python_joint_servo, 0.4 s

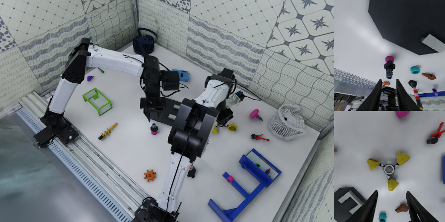R joints 13 119 99 -57 8 33, 450 -220 92, 24 -8 -97, -35 -94 -1, 54. L joints -45 124 105 -73 14 -88, 273 -14 86, -21 -17 -96, 70 -71 -3, 28. Camera -112 -423 856, 46 40 -79, 66 -75 0
right.servo_j([0.228, 2.079, 1.731, -0.990, 0.143, 0.574])
right.gripper.move(0.054)
left.servo_j([-0.790, 2.165, 1.840, -1.266, 0.252, -1.534])
left.gripper.move(0.028)

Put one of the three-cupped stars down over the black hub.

right.servo_j([0.234, 2.164, 1.797, -0.969, 0.181, 0.641])
left.servo_j([-0.787, 2.139, 1.850, -1.277, 0.255, -1.534])
left.gripper.move(0.027)
